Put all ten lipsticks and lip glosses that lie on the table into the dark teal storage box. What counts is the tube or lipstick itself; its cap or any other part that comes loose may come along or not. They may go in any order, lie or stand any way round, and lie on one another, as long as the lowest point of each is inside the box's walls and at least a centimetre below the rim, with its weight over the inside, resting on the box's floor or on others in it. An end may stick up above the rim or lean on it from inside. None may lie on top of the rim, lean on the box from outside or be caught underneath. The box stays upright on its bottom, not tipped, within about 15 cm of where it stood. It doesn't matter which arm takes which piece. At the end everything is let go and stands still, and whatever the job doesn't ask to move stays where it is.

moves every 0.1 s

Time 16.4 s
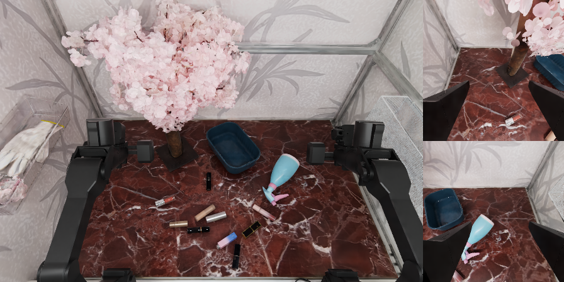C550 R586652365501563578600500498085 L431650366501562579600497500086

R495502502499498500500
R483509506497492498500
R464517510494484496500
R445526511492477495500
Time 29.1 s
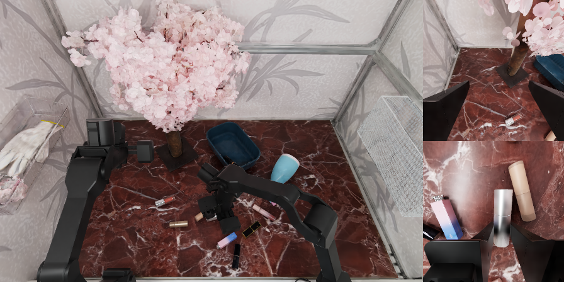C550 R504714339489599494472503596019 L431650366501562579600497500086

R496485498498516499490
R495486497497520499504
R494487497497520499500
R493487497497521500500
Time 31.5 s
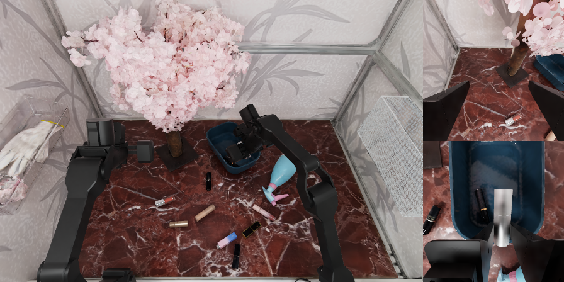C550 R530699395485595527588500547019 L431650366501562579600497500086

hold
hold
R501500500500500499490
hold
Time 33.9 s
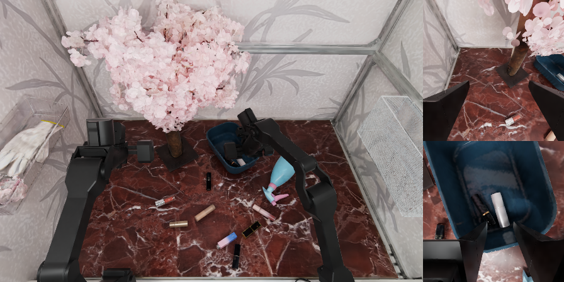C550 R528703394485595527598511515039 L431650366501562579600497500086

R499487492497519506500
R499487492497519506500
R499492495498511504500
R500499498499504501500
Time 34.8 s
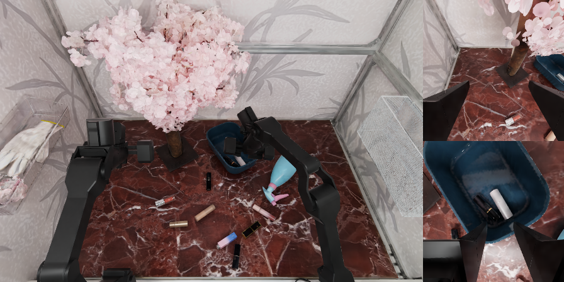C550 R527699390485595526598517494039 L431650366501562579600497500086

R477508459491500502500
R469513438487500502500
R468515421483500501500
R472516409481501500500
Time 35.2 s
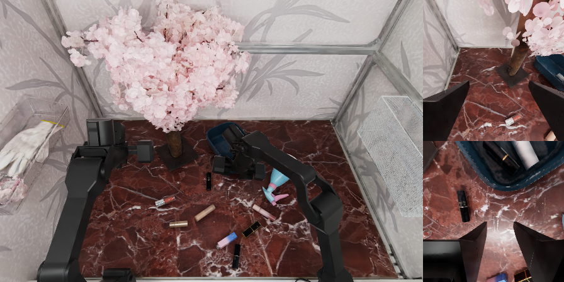C550 R515703364484598508598517491039 L431650366501562579600497500086

R481517401480501498500
R492516400480502495500
R502515404481503493500
R510513413484503492500
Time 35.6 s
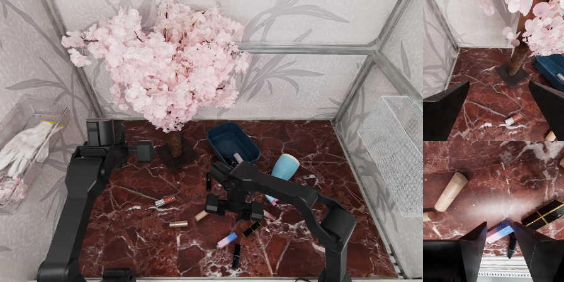C550 R512708325491598483599507484039 L431650366501562579600497500086

R514510427487502492500
R515507446491502493500
R511504469495501496500
R505502488
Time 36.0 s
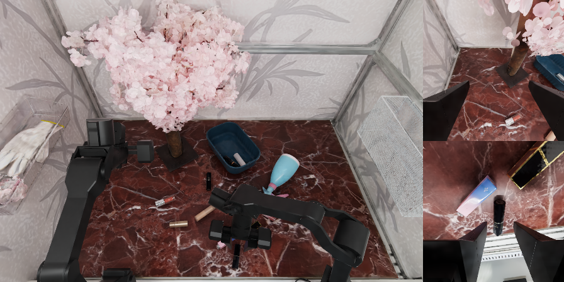C550 R517710306498596473598497482039 L431650366501562579600497500086

R500500498
hold
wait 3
R500503497
R499507493500502500500
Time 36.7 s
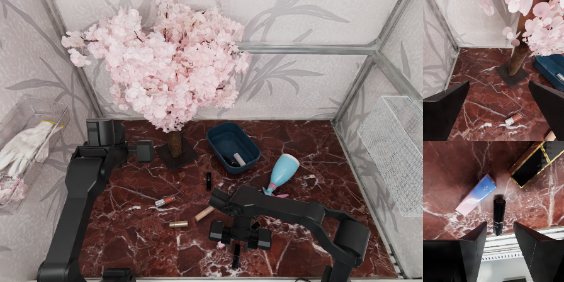C550 R517711305498596473598497482039 L431650366501562579600497500086

R499510493
R500510495
R500511497
R500511497
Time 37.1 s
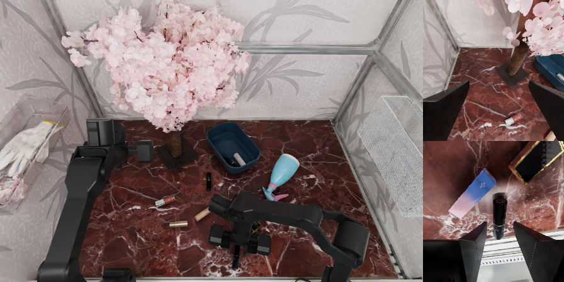C550 R517715304497596473598497480039 L431650366501562579600497500086

R499511497
R499512497
R500508498500501500471
R500503498500501500471
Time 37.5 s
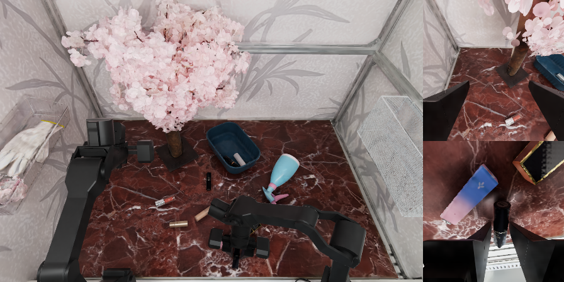C550 R516719303497596473598497480021 L431650366501562579600497500086

R500500499499500500484
R501500499499500500494
R500494500500500500494
R500488500500500500494
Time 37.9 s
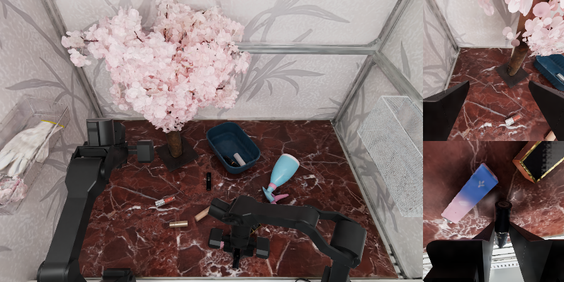C550 R516717302497596473598498480017 L431650366501562579600497500086

R500485501
R501485502
R500486505501492502490
R500487507501484504490
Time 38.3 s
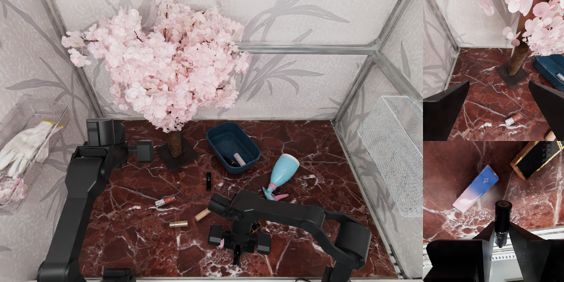C550 R516711304497596473599499486017 L431650366501562579600497500086

R500488508501480505504
R500488509501480506500
R501493506500488503500
R501498502500496501490
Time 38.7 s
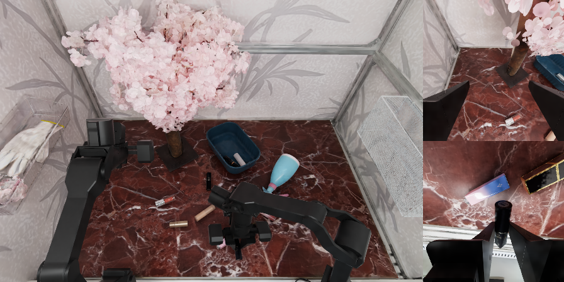C550 R517708307497596473600505508017 L431650366501562579600497500086

hold
R500501500500500500504
hold
hold
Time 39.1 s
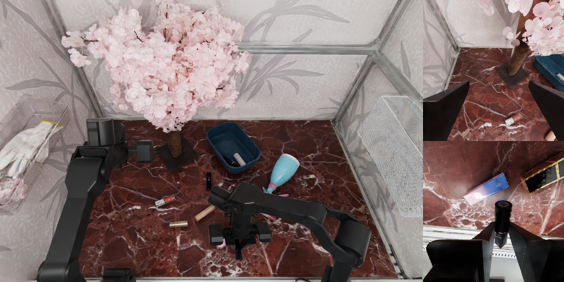C550 R517708306497596473600505507017 L431650366501562579600497500086

R499499504501500501490
R495497516503500502490
R489495533506499504504
R486492550509497506500
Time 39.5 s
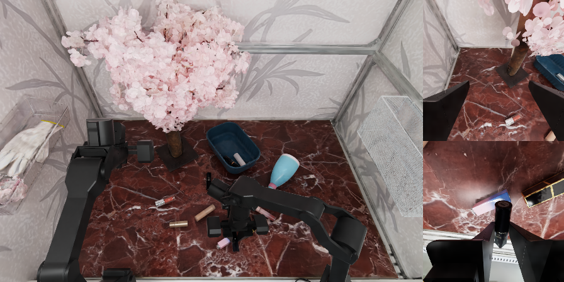C550 R514707315493597478599509508017 L431650366501562579600497500086

R487490564512496506500
R491487577515497506490
R497486586517497505490
R505485592519497504504
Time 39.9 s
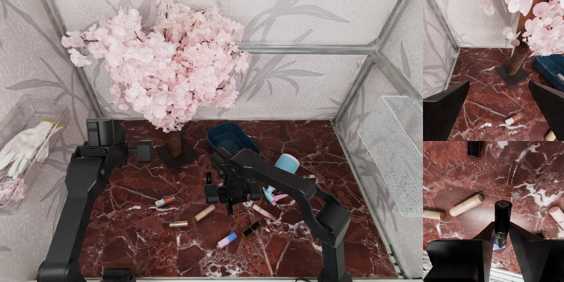C550 R511703346486599498598514515017 L431650366501562579600497500086

R514484593519497502500
R524483591519497500500
R531483586518498498490
R536484576517499496490
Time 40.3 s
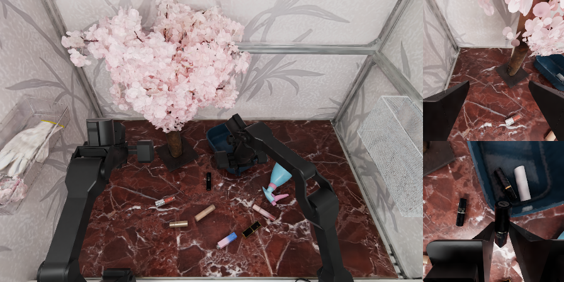C550 R521697382486597522597509522017 L431650366501562579600497500086

R537485565515500495504
R535488552512500495500
R527491538509499496500
R517495521505499498500
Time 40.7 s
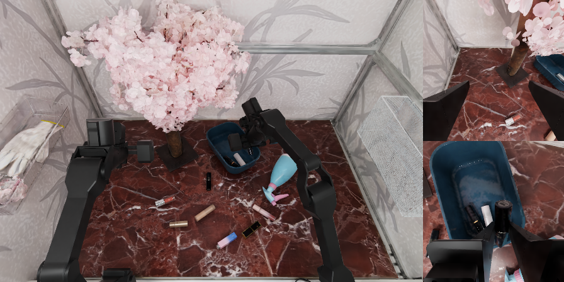C550 R534693401491593536597500523017 L431650366501562579600497500086

R506498508502500499490
hold
R499501500500500500504
hold
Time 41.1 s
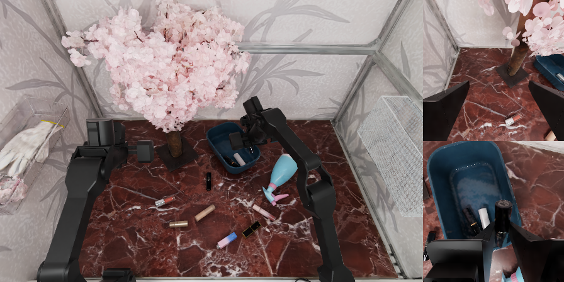C550 R535693402492593537597499523017 L431650366501562579600497500086

hold
hold
R500499500500500500490
hold
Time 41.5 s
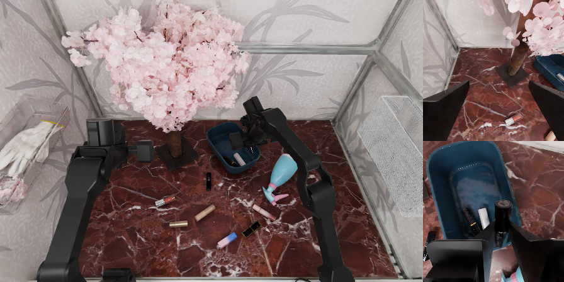C550 R535693402492593537597499523017 L431650366501562579600497500086

R500500500500500500504
hold
hold
hold
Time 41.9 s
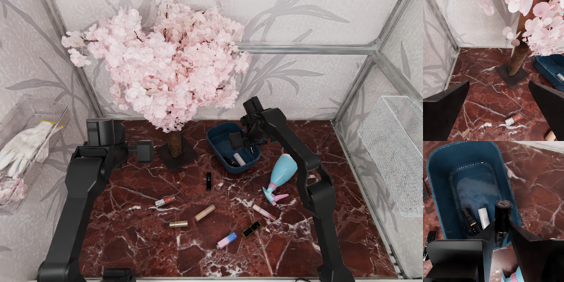C550 R535693402492593537597499523017 L431650366501562579600497500086

R500500500500500500490
R499505501
R499511502500500500504
R500514503
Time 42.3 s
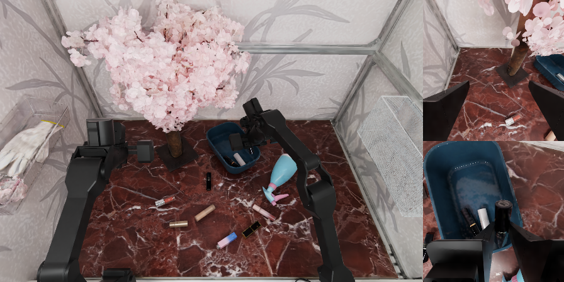C550 R534696402492593537597499523017 L431650366501562579600497500086

R500515503
R500514503500500500490
R500515502500500500504
R500514503
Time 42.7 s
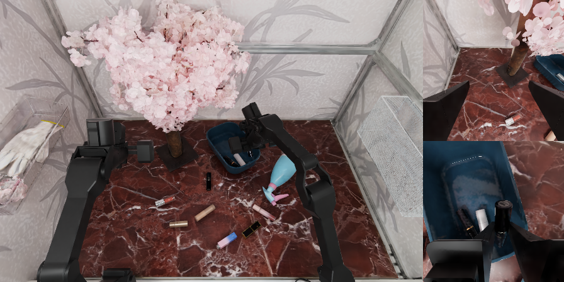C550 R534702403492593537597499523017 L431650366501562579600497500086

R499514503
R500513503
R500514502500500500490
R500514502
